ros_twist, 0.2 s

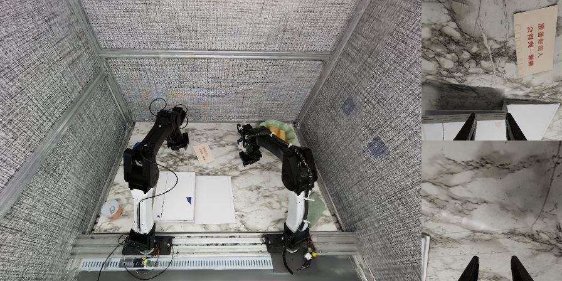R 371 -169 63, 1 0 -100, 36 -93 0, 34. L 408 181 143, 8 -12 -99, 15 -98 13, 31. Camera -141 52 868, 64 -2 -77, -2 -100 2

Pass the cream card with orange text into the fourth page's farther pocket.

right_twist: {linear: {x: 0.000, y: 0.000, z: 0.000}, angular: {x: 0.00, y: 0.00, z: 0.00}}
right_gripper: {position: 0.035}
left_twist: {linear: {x: 0.035, y: -0.107, z: -0.080}, angular: {x: 0.08, y: 0.03, z: 0.09}}
left_gripper: {position: 0.032}
